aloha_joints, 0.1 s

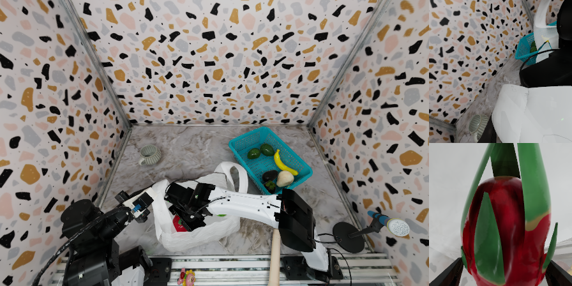R joints 70 124 102 -50 -9 113, 143 166 84, -5 34 -94, -67 -71 -22, 89. L joints 24 19 38 -38 56 51, 184 235 300, 82 -55 -17, -54 -63 -56, 7. Camera -54 60 794, 64 -2 -77, -1 -100 1
[0.423, 0.336, 0.667, -0.665, 0.980, 0.885, 0.07, 1.222, 2.162, 1.777, -0.868, -0.162, 1.975, 0.85]

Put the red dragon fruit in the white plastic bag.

[0.414, 0.339, 0.672, -0.660, 0.975, 0.907, 0.00, 1.194, 2.041, 1.865, -0.973, -0.214, 1.986, 0.86]
